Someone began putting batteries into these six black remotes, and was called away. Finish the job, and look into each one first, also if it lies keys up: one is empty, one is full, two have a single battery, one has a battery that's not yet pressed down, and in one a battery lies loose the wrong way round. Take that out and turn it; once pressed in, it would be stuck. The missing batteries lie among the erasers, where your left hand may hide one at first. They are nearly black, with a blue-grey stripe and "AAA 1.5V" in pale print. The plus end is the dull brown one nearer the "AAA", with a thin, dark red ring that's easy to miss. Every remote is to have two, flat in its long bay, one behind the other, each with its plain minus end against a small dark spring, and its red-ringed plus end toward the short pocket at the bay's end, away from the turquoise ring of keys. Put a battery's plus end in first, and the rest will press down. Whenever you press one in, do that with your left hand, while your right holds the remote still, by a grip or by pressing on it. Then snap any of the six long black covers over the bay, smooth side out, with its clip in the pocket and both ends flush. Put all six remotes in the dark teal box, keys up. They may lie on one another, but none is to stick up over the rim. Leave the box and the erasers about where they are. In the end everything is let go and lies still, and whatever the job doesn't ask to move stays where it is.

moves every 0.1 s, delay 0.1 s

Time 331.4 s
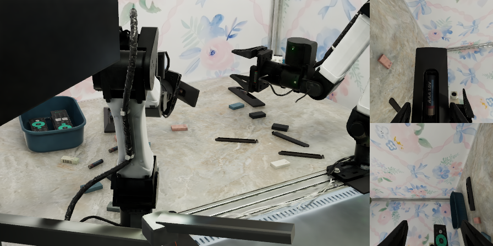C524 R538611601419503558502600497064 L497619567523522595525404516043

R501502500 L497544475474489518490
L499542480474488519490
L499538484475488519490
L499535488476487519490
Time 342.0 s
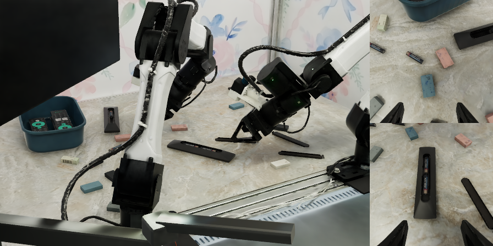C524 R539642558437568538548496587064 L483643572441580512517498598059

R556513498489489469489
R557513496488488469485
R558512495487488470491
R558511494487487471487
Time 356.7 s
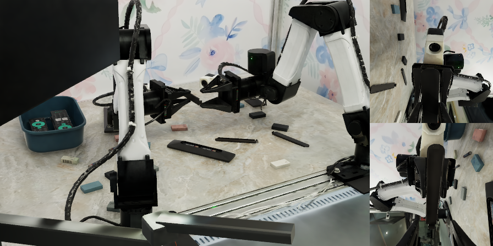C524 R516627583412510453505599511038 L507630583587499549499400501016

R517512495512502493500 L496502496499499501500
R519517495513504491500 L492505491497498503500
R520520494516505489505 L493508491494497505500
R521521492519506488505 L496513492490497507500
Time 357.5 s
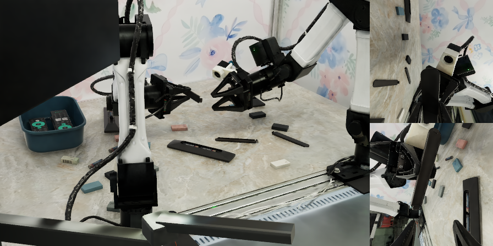C524 R523629578411533468516588545046 L506628580585510552509400504016

R515524486524507487507 L504529497478492515500
R514523487524508487505 L504528497477491516500
R514523488524508487507 L503527496476490518500
R514523491524509488505 L503528495476490519500
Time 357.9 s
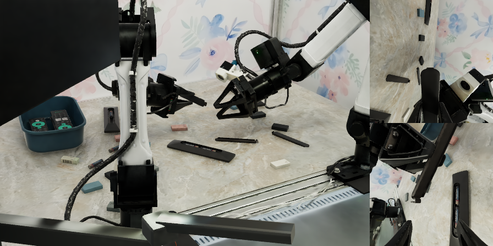C524 R525632571414547481525572565055 L509631580579529554521404520016

R514523492524510488507 L502529494475489520500
R515523493525510488505 L501530493474489520500
R514521495525511488500 L500530492474489520500
R514521498525511489500 L498528491474489521500
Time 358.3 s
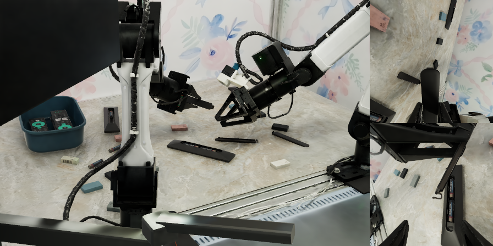C524 R526636563418557499533549581062 L513634580567553552536416541016

R515521499526512489500 L497528490474488521500
R516522500526512489500 L497530489473488521500
R516520502527512490500 L496534487472487521500
R515519505527513490500 L495539486470487521500
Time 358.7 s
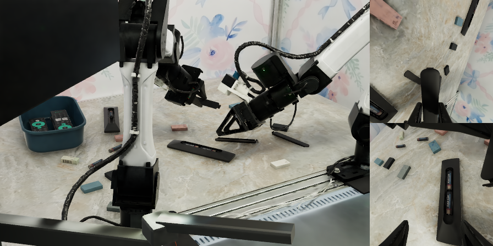C524 R528641557422561514538528588062 L516633581554569548545428552016

R515524507524512491500 L494540484470487521500
R514527508520512492500 L493538483472487520500
R512522510516511495500 L491534482476489517500
R509511511511509498500 L491533481475489518500
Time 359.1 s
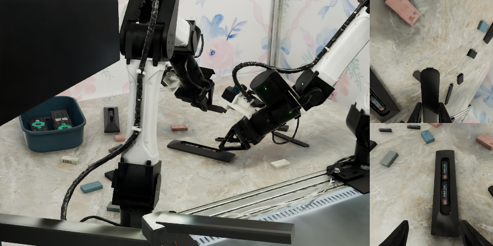C524 R530648553429563532544504590063 L519637581539584538550446567016

R506502511506507501500 L491532482474488520500
R506500511503506502500 L494530483474488521500
R507502508502504501500 L493531480474489521500
R507504507501504500500 L489529477476490519500
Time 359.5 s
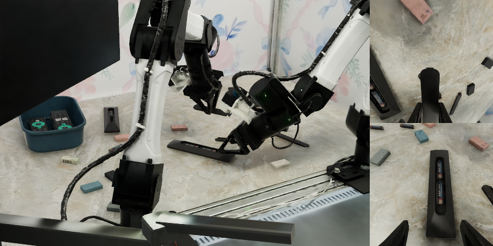C524 R530649554430560538547499588062 L523640582523594526551465579016

R507504506501504499500 L486529476476490519500
R506503505500503499500 L486528476476490519500
R504502503 L488526477477491519500
R503502502 L487524476480493516500
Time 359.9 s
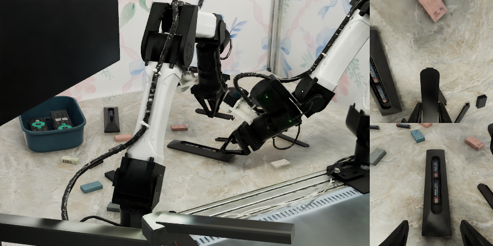C524 R531649555431560540549497587063 L524642583513598517549478584016

L485522475483494513500
L482519476486495511500
L484517481488496509500
L486517484490497508500
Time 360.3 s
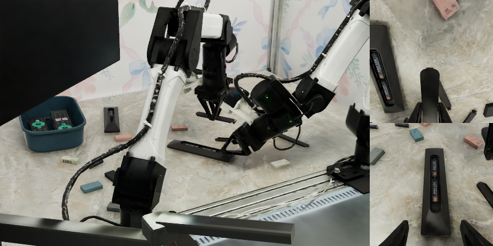C524 R531649556431560541550498587063 L524643581507599511547487587016

L487517485490497508500
L488516486491498507500
L491511489493499505500
L494504493496499502500
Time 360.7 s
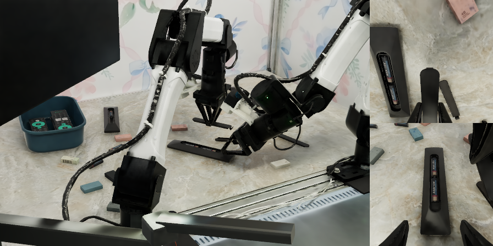C524 R531650556432560541550498587063 L522647578502600504546495589016

L497499496
L499498499
hold
hold
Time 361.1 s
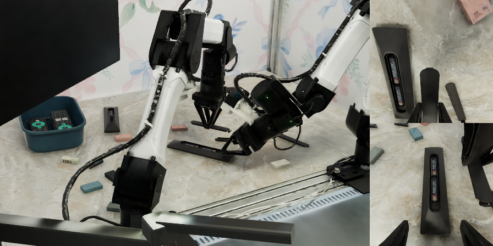C524 R531650556432561541550498587063 L521648577500600501546499589016

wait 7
R500508501 L492498489502501499500
R500514502 L485497480503501498500
R500516502500501500500 L484496478503501498500
R499515501 L488495487506501497500
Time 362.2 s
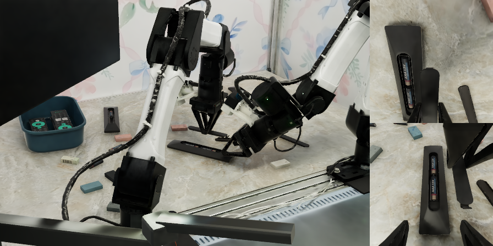C524 R532652556432561541550497587063 L519649571499600499546501589016

R497509500 L494501494507501497500
R496506500 L495509490505501497500
R497506500 L496510492505501498500
R498505500 L498504497505501498500
